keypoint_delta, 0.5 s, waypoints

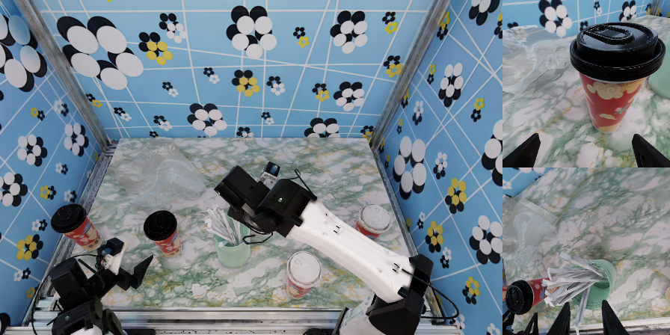R -10 604 366, -18 82 55, 89 37 -27, 29. L -327 770 328, 43 34 84, 87 8 -48, 90. Camera 885, 0 77 64, 100 0 0

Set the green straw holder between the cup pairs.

R499501501496500500504503498 L500500500504501498496499502
